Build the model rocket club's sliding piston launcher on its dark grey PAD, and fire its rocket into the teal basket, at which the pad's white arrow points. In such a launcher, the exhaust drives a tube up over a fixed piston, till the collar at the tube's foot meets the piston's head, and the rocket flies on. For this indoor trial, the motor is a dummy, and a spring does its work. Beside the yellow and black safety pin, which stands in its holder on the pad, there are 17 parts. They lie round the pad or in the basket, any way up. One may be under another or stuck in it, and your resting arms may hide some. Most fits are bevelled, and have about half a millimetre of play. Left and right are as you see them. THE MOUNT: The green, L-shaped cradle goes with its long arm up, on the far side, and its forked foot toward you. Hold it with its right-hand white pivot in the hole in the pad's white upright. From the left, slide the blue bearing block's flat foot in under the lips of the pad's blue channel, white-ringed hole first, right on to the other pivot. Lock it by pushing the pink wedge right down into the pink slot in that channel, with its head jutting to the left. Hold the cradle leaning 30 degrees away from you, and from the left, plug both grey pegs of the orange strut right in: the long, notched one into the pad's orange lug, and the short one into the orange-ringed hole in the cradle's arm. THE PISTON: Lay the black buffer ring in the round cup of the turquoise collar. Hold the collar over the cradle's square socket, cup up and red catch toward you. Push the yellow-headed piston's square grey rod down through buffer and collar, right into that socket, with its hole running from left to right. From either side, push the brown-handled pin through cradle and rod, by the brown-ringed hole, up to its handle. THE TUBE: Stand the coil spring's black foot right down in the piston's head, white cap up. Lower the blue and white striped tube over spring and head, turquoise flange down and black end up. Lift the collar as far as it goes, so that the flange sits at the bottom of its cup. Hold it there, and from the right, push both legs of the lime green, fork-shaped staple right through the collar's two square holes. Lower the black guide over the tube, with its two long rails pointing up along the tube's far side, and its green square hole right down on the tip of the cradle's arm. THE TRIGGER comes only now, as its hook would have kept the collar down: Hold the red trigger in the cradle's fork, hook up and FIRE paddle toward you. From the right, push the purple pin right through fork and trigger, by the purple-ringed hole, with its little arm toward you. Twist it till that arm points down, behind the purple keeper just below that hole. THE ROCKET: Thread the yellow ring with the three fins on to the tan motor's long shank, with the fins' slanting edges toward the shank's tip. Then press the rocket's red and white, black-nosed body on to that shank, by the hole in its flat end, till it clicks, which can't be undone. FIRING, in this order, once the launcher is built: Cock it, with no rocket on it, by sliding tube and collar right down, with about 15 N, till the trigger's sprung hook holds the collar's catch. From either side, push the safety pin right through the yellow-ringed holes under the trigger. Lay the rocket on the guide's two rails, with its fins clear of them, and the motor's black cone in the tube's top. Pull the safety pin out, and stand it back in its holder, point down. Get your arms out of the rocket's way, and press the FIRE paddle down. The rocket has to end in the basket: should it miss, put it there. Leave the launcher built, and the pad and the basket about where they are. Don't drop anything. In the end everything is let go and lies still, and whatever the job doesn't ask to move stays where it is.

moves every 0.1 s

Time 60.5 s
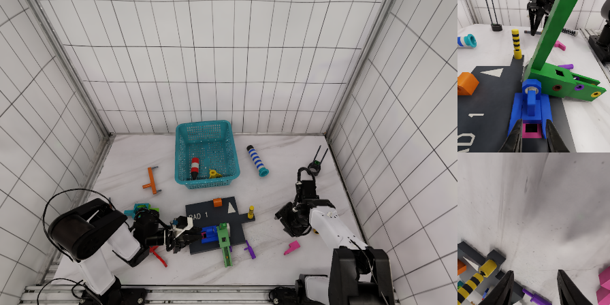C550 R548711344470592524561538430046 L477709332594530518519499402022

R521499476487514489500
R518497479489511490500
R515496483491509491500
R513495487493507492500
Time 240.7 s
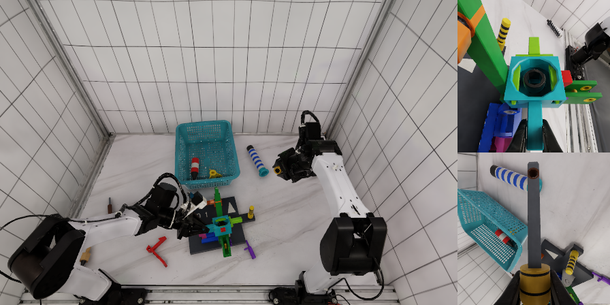C550 R541672375459585534544551426027 L484697331587547490517450415014

R458489477475511517490
R459489475474511516490
R460489473473511515490
R461489472472511513490
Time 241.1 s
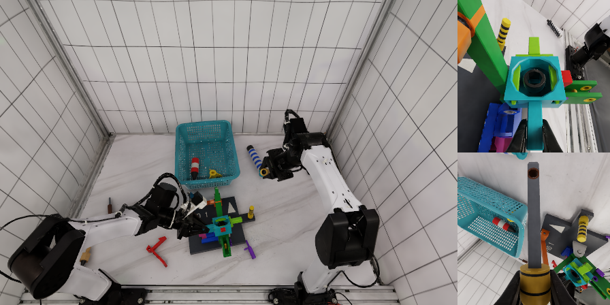C550 R529669370450584520531539413027 L484697331587547490517450415014

R462489471471511512490
R463488469471511511490
R465488469470510510490
R465488468469510509490
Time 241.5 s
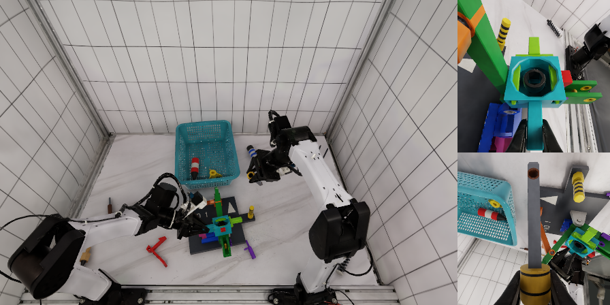C550 R517667364444583504521519404027 L484697331587547490517450415014

R466488468469509508490
R467489467468509508490
R468488467467508508490
R468488470467507508490
